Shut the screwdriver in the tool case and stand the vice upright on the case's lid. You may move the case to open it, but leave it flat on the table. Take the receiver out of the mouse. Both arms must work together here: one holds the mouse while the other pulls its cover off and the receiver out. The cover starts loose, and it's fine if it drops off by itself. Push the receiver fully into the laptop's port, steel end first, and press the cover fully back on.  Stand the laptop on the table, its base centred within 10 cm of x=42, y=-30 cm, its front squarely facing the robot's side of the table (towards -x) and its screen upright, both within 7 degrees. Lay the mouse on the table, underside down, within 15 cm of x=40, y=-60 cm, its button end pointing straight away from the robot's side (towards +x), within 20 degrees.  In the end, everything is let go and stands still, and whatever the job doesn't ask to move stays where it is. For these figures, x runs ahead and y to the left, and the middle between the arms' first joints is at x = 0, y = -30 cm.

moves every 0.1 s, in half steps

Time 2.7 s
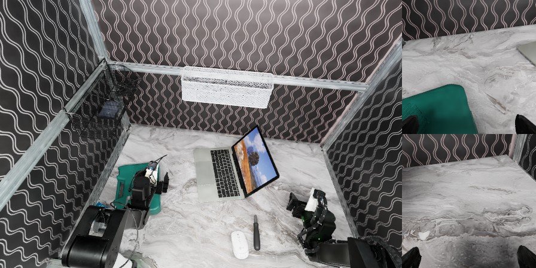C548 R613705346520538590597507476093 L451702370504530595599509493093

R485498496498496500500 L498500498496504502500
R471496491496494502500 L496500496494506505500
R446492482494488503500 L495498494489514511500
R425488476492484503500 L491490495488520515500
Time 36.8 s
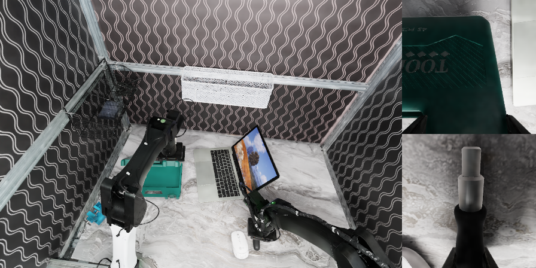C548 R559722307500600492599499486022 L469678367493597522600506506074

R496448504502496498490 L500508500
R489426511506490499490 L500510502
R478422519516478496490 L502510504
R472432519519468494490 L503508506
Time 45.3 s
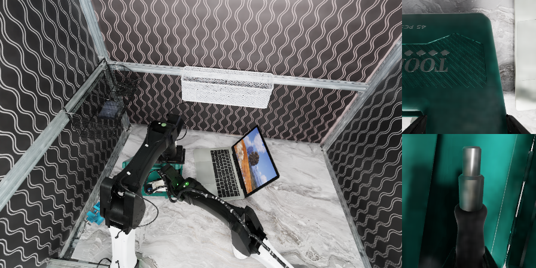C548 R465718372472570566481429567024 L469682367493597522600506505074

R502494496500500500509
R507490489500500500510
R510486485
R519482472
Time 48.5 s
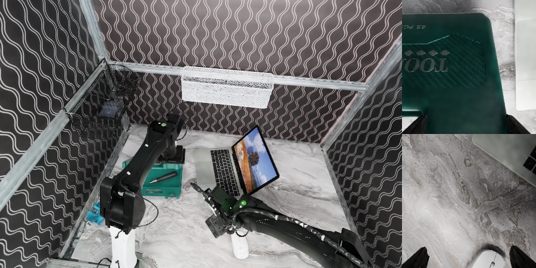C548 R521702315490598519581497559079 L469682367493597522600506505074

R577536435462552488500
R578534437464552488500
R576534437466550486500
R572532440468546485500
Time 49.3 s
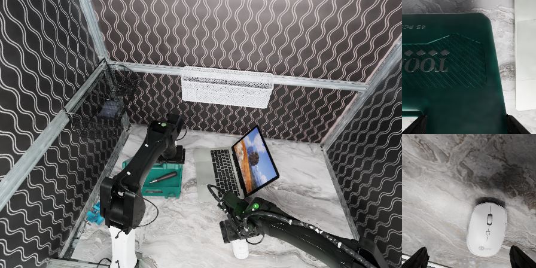C548 R534703304495600503597504523079 L469682367493597522600506505074

R544524463478520486500
R542524463480518486500
R537524468482512486500
R535522468482512486500
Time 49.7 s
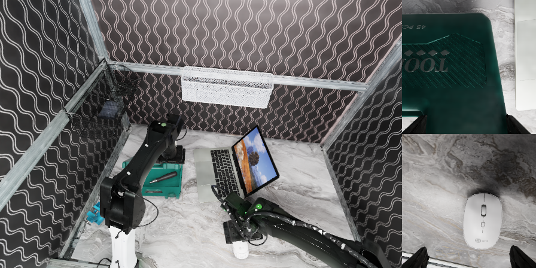C548 R536703302495600500599504515079 L469682367493597522600506505074

R537522468482512486500
R537522468482510486500
R535522472484508486500
R529522475486504485500
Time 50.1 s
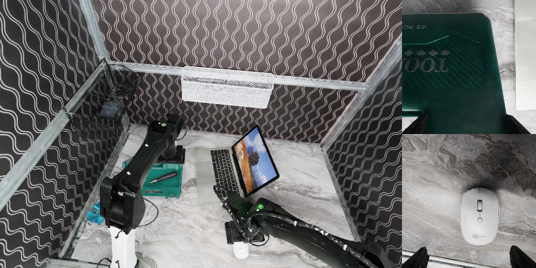C548 R538703301496600498599505510079 L469682367493597522600506505074

R526522477486502485500
R526522477486502485500
R526522477486500485500
R522520479489500487500
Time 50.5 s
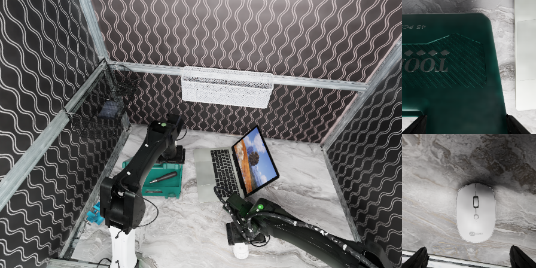C548 R540704300498600496600502510079 L469682367493597522600506505074

R517518486491500489500
R509514493493500493500
R504510498
R502504500
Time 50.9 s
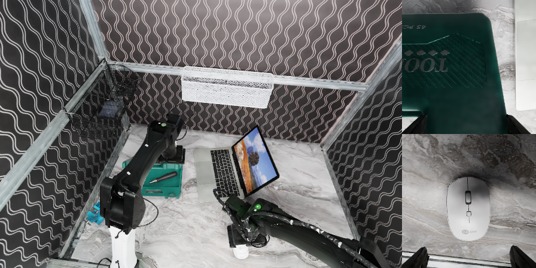C548 R541706298502600492600499509079 L469682367493597522600506505074

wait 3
R498512502 L501510492496500500500
R498524502502498500500 L500518484490500501500
R496548504502496502500 L500540466484500500500
R493566509502494502500 L500562448478500500500
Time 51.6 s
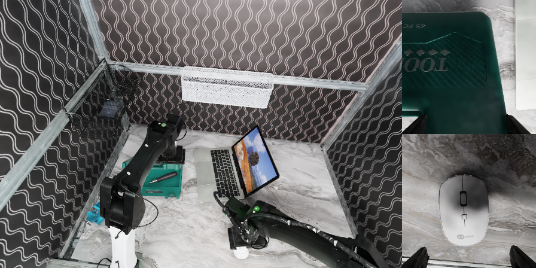C548 R543711297504599490600497509079 L469683366494598520600505506074

R489566513504494504500 L501586434480500500500
R484558518507494507500 L501596436484500502500
R482534520509496509500 L503574455492500501500
R482520518509496509500 L503564472
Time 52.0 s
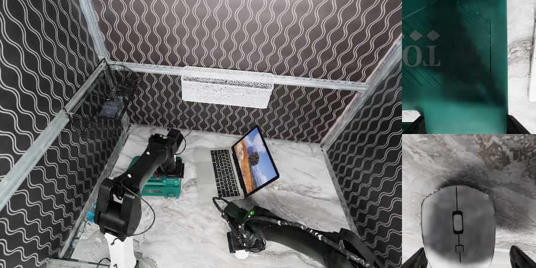C548 R543719297505599490599496511079 L469695356494599511600505505074

R482514516507496507500 L502560480
R487512513505496506500 L502558480
R489510509504496504500 L502556484
R491504507504498504500 L503550488
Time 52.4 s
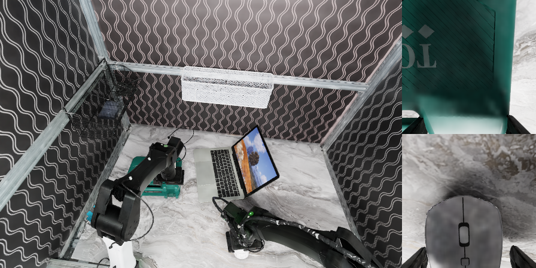C548 R542721298503600491599498511079 L468703353494599511600506505074

R493502507 L503544490
R493500507 L503536492
R493500507 L501534490
R492500505 L501538490
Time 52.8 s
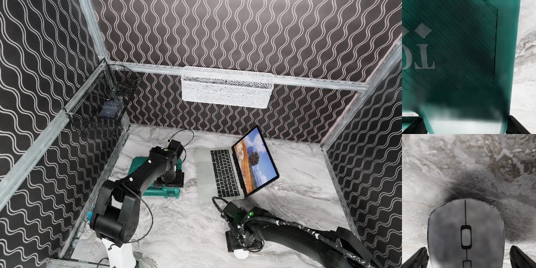C548 R542721298502600492599498511079 L468705352494599513600506505074

R496500504 L501542490
L503546490
L503548490
L503550490
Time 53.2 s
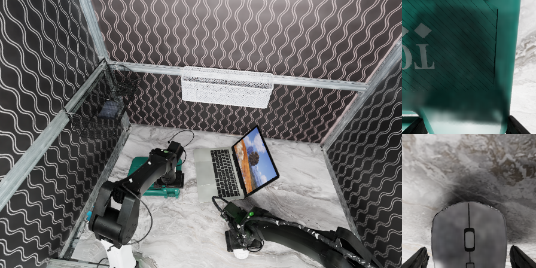C548 R541721299502600493599499511079 L468706352494599514600506505074

L503548490
L503544490
L503542490
L503538490494500503500
